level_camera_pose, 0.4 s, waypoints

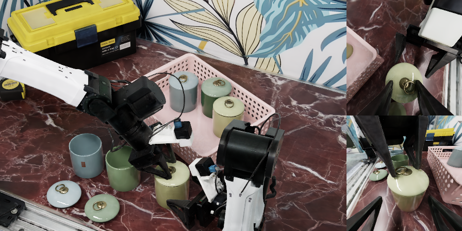R 15 1004 855, -77 22 59, 61 4 79, 89. L -21 956 886, 59 80 -13, -20 -1 -98, 47. Camera 1060, -1 67 74, 100 1 0
R504751464423522559561504579089 L495739471559580487480499402047

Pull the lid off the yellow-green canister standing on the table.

R501751467423521560562502578089 L494739471558580488480500402012
